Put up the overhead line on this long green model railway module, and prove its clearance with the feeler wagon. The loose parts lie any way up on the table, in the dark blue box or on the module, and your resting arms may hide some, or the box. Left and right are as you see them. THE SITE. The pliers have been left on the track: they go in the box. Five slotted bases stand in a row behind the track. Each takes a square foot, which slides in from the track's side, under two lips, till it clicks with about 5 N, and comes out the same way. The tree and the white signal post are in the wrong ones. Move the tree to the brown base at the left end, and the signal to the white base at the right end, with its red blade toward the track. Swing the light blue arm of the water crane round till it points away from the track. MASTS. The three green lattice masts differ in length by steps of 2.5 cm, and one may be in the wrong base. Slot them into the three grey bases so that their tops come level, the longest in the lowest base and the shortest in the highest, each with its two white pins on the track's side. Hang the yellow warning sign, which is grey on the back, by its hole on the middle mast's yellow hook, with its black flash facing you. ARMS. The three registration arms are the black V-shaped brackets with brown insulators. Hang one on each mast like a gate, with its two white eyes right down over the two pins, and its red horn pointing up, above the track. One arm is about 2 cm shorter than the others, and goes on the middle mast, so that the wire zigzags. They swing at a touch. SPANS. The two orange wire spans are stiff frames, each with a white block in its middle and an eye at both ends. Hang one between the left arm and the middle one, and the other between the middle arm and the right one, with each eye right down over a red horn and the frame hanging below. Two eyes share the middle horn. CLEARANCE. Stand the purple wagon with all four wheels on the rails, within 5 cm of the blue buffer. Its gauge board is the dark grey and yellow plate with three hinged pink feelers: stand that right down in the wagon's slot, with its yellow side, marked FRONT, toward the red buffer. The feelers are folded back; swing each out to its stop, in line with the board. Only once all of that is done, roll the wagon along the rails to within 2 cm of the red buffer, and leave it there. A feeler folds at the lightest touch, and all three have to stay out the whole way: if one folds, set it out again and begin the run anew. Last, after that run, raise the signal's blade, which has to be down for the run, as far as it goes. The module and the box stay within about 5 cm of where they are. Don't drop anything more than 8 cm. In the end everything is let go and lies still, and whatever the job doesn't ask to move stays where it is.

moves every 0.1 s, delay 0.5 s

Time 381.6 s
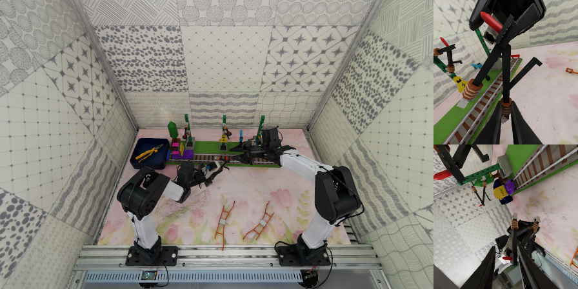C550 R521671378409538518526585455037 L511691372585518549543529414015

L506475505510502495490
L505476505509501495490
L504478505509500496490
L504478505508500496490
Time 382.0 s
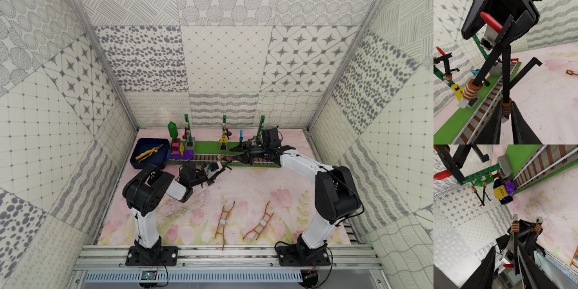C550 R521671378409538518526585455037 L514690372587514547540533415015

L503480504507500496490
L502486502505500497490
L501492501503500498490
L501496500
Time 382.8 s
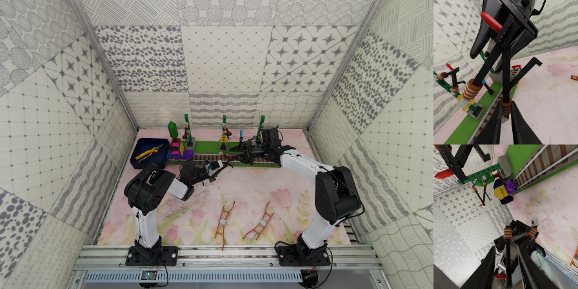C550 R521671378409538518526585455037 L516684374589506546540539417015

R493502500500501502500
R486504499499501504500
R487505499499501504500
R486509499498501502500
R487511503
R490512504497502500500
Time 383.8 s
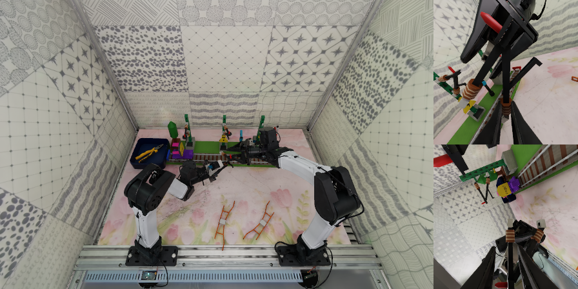C550 R517670378408534519523587457037 L516683373589505546540540418015

R490516506496501499500
R490515506497501499500
R490514506497501499500
R492512505497501500500
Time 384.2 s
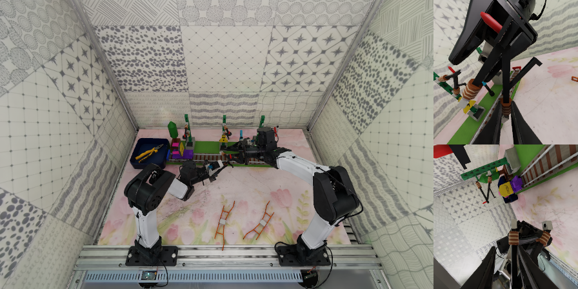C550 R515669378408533520523588458037 L516683373589505546540540418015

R494512504497501500500
R495512504497501500500
R495513503497500500500
R495513503497500499500
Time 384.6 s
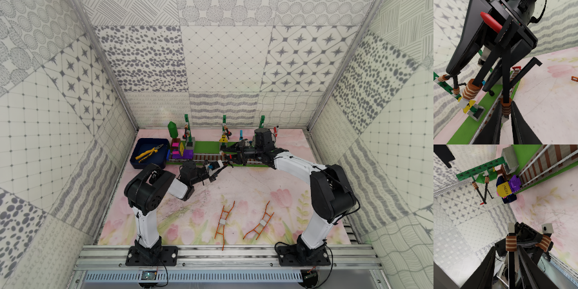C550 R513671378408534519523587457037 L516683373589505546540540418015

R496512502497500499500
R497507500
R498501499
R498499499
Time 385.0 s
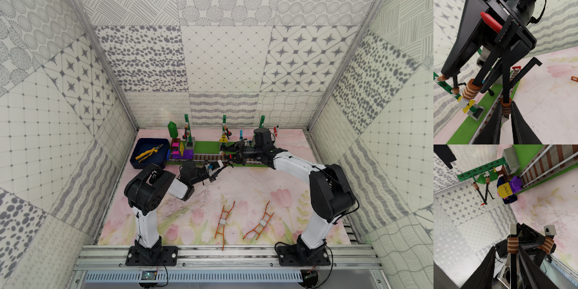C550 R513671379408534520522587457037 L516683373589505546540539417015

R498499498
R499500498
R499501498
R500501498
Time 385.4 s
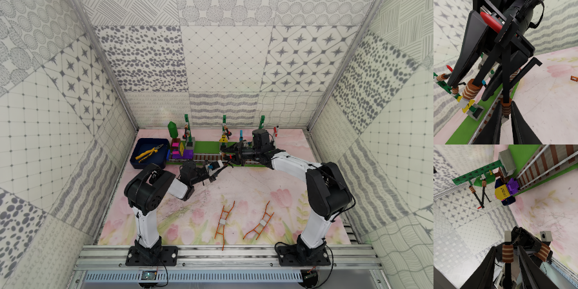C550 R512674380408535520523586455037 L516684373589506546540539417015

R500501498
R500501498
R500501498
R500501498
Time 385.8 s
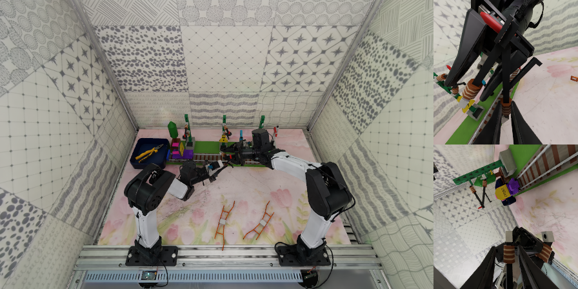C550 R512674380408535520523586455037 L516684373589506546540539417015

R502502500498499501492
R504504501496499502492
R504504502496499503495
R505502502497500502491
R504501502498500502491
R505500503499501501495
R505500504
R505500504
R504500503
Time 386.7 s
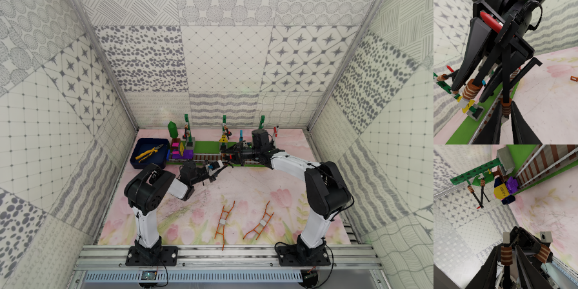C550 R512675380408534518522585453028 L516684373589505546540539417015

R503500502501500501479
R503500502501500500479
R502501501500501500486
R502501501500501500486
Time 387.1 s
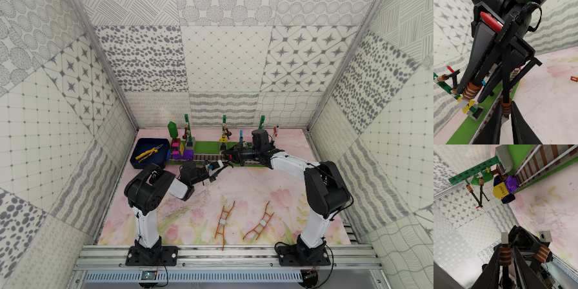C550 R511675379407534517522585452021 L516683373589505546540539417015

R502501501500501500486
R502501501
R502502501
R502502501
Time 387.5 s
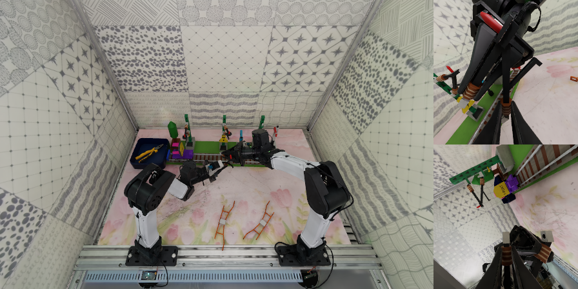C550 R512675379407533517522585452015 L516684373589505545540539417015

R502501501
R502501501
R502501501
R502501501
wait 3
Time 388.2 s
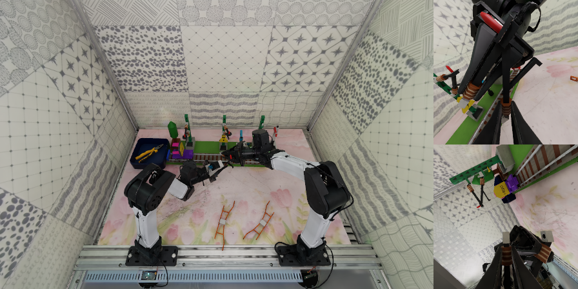C550 R512675379407533517521585452015 L516684373589505545540539417015

L499499500500500500518
L500499500500500500518
L500499500500500500516
R497499499
R495498497 L500502500
R495498497
R497498498 L500502500
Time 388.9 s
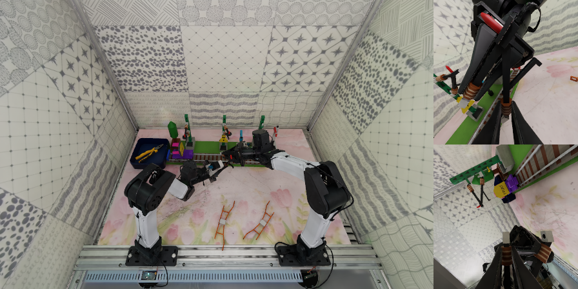C550 R512675380407533517521585451015 L516683373589505546540539417024

R497498498
R497498499 L495501498
R497498499 L490501496
R498498500 L484500492
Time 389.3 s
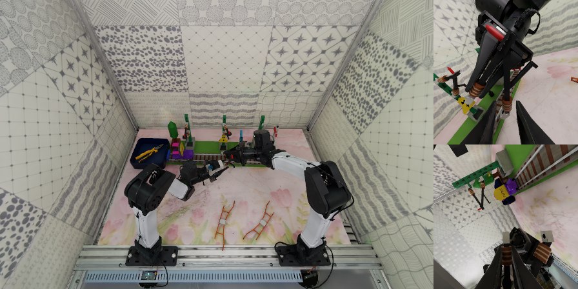C550 R513676381408533519521585451015 L516683373589504546540540417032

R499497500 L479504488
R510495510504503501490 L487508482493498503527
R521492520508507503490 L498509479487495505527
R530489528511510504490 L502512476482491508515
R538487534514513504490 L502519474478488510500
R540486534515513504490 L496532474474486513500
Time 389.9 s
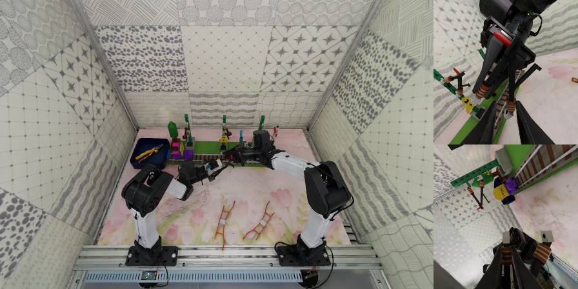C550 R513676380408533518521584451015 L514681373588504547541540418032

R539484531516513504490 L491541476471484515500
R539482528517513503490 L489544476470483516500
R541481526517513503490 L489544476471483516500
R542478524517513503490 L489542475471483517500
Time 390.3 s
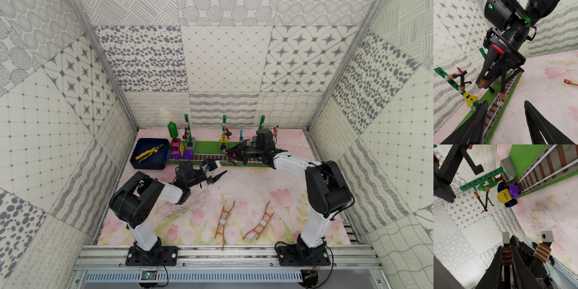C550 R518675385408531524517587454015 L513678367586509550544535417059

R544476523518513502490 L489538476472483516500
R544474520519514502490 L489531477474483516500
R545473518519514502490 L490526478475483515500
R545472515519514501490 L489525477476483515500
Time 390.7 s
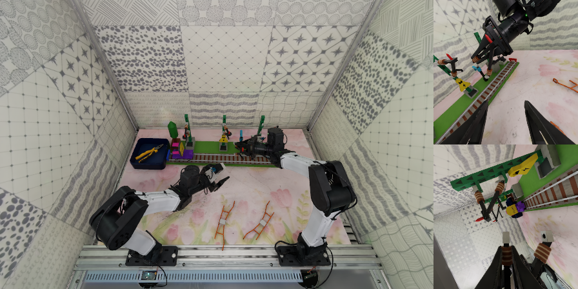C550 R529674394412526539510592462015 L514681360579527555551523417059

R546469513520513501490 L487525475476483515500
R543470515519512501490 L486525474476483515500
R540473518518511501490 L486524473476482515500
R533478524516510500490 L487524473476482516500
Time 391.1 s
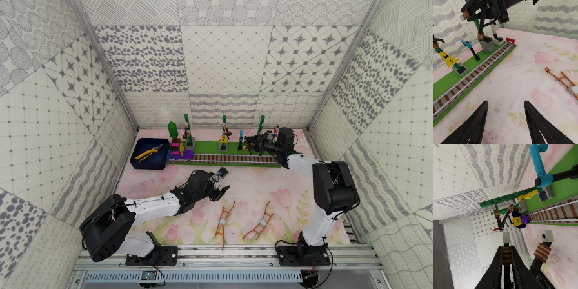C550 R542671401418519553504596472015 L514688351567551555559509420059

R528486531513508500490 L487527472475483517500
R519492526509506500490 L485530471475483518500
R513494516506504500490 L483529470475483518500
R508493506505503500490 L483527469476484518500
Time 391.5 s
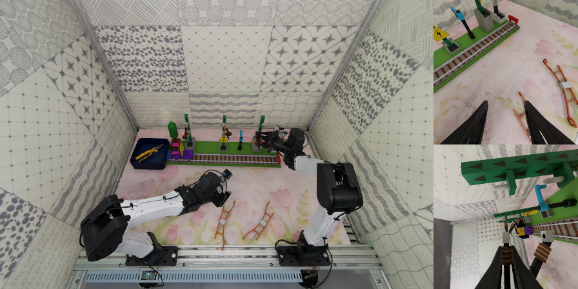C550 R555667406425511565501599485015 L514691344554568550568500427059

R507492504505502500490 L484525469476484518500
R507492504505502500490 L485525468476485518500
R507493504504502500490 L486524466475485518500
R506494504503502500490 L485523464474485517500
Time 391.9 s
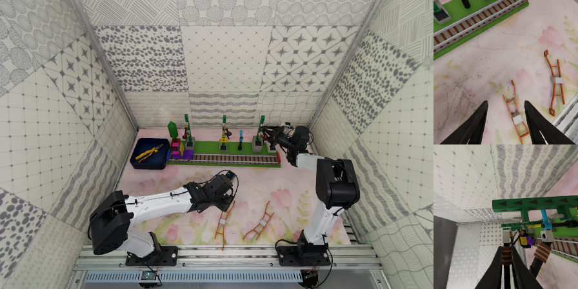C550 R562664413429505570500600493015 L514694337540583540578492438059

R504496503 L485521464475486517500
R502499502 L485518471481489515500
L486520477485492513500
R500502501 L486521482489495511500
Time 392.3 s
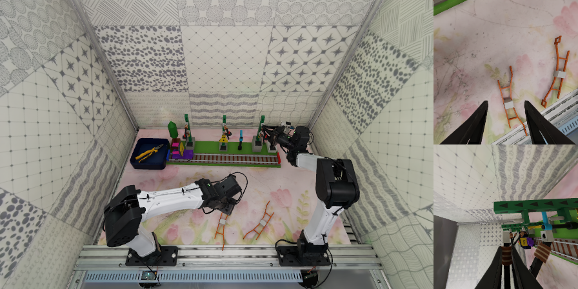C550 R562664414430504571500600495015 L514698330525593526587491451059

L488522485491496510500
L489521487492497509500
L489521487493498509500
L489521488493498509500
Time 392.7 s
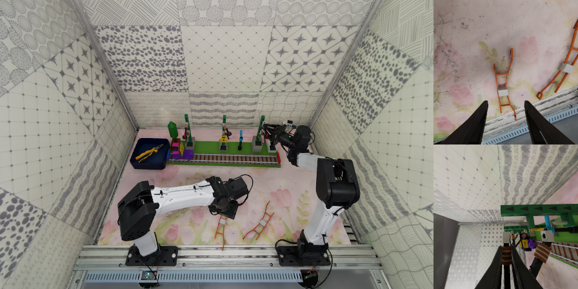C550 R564662414431502572501600498015 L513701323514598512592491463059

L489522488493498509500
L489522488493499509500
L489519489494499508500
L489516490495500507500
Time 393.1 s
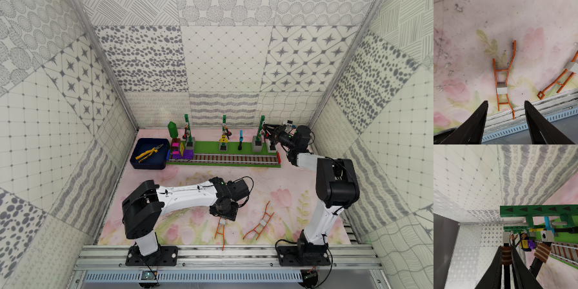C550 R564662415431502572501600498015 L513705321511599506594492468059

L488515491496500507500
L488515491496500507500
L487515491496500508500
L487515491496501508500
